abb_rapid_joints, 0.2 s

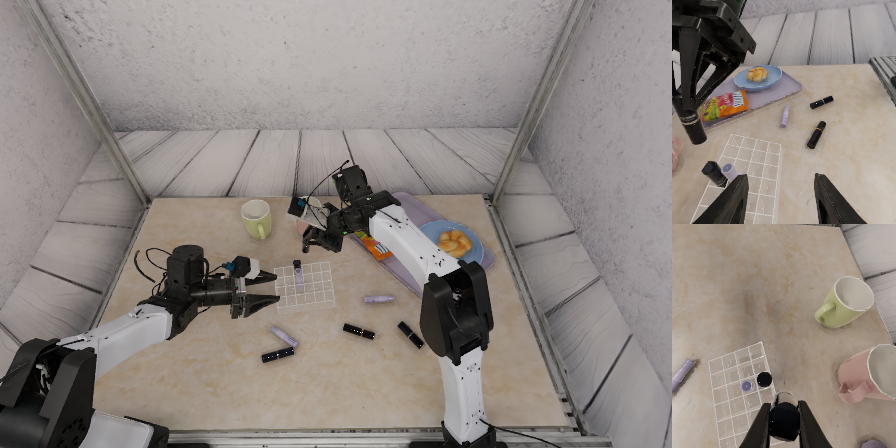R joints 27 118 109 -45 -32 -47, 429 8 198, 21 70 -68, 98 -16 14, 19. L joints -14 83 40 14 59 30, 301 84 178, 23 -94 -25, -97 -21 -9, 46. Camera -129 -57 884, 66 0 -75, 0 -100 0
T_ROB_R: MoveAbsJ [26.8,118.0,108.8,-44.7,-32.1,-47.3], vmax, fine, tool0;
T_ROB_R: g_MoveTo 19.3;
T_ROB_L: MoveAbsJ [-13.9,82.7,39.6,14.3,59.1,30.2], vmax, fine, tool0;
T_ROB_L: g_MoveTo 45.9;

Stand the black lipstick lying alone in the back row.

T_ROB_R: MoveAbsJ [27.0,119.1,108.5,-46.7,-33.7,-48.8], vmax, fine, tool0;
T_ROB_R: g_MoveTo 6.9;
T_ROB_L: MoveAbsJ [-13.6,82.6,39.6,13.8,59.7,30.7], vmax, fine, tool0;
T_ROB_L: g_MoveTo 46.1;
